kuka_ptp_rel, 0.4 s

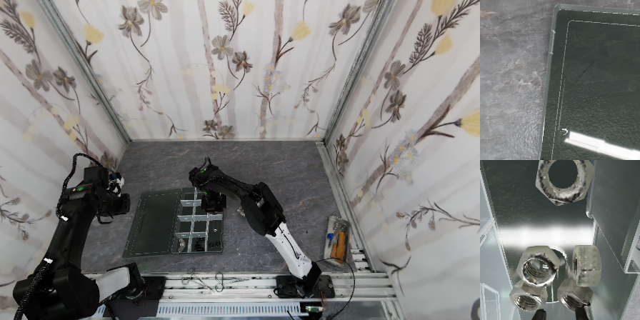R joints 49 134 115 -77 -3 47, 275 29 43, -11 -4 -99, 2 -100 4, 18. L joints 16 67 59 -64 3 5, 238 365 162, 32 5 -95, 16 -99 0, 20. Camera -130 -74 887, 64 0 -77, -1 -100 0

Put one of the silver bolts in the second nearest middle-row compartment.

R: PTP_REL {A1 -0.46, A2 1.19, A3 13.21, A4 -11.76, A5 0.12, A6 -0.01}
R: GRIP(17.3)
L: GRIP(19.9)
